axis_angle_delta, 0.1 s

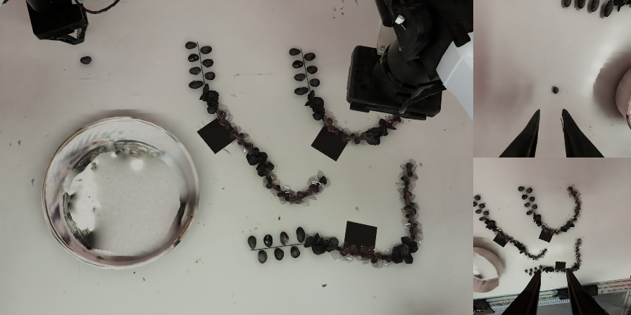R 321 -234 169, 11 -2 -99, -19 -98 0, 36. L 484 156 81, 5 -17 -98, -97 -26 0, 30. Camera 1 2 853, 34 -8 -94, -4 -100 7

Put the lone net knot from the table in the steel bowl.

right gripper: 3.6
left position: -0.3 0.2 -0.8; rotation: 0.46 0.89 0.00 1.7; gripper: 3.0
